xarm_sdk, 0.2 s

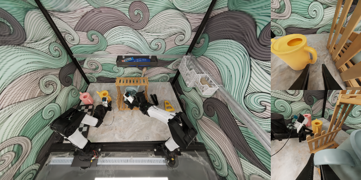R 337 27 179, 42 82 -39, 89 -45 0, 12. L 390 206 86, 96 -12 -26, -12 -99 0, 33. Camera -55 -60 795, 65 0 -76, 0 -100 0
right.set_servo_cartesian([336.7, 27.2, 179.4, 179.4, -67.0, 63.8])
right.set_gripper_position(104)
left.set_servo_cartesian([390.3, 205.9, 85.8, -178.9, -74.9, -8.0])
left.set_gripper_position(294)

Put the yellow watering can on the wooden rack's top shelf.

right.set_servo_cartesian([337.0, 27.4, 181.0, 178.9, -67.1, 64.4])
right.set_gripper_position(360)
left.set_gripper_position(303)
